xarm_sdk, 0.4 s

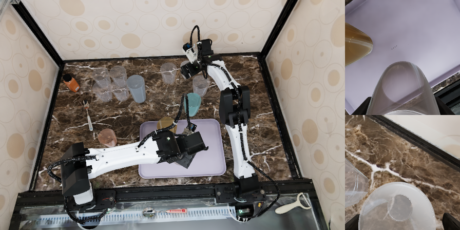R 617 -143 74, 53 37 -77, 57 -82 0, 93. L 145 -69 138, 27 -16 -95, -56 -83 -2, 68. Camera -101 -38 942, 46 -1 -89, -4 -100 -1
right.set_servo_cartesian([617.1, -143.4, 73.5, 179.7, -39.9, 35.2])
right.set_gripper_position(846)
left.set_servo_cartesian([145.4, -68.5, 138.1, -178.9, -18.5, -34.4])
left.set_gripper_position(619)

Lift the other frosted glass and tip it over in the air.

right.set_servo_cartesian([622.1, -137.2, 58.8, 179.5, -40.0, 35.5])
right.set_gripper_position(844)
left.set_servo_cartesian([143.7, -68.4, 83.6, -180.9, -21.1, -33.1])
left.set_gripper_position(247)
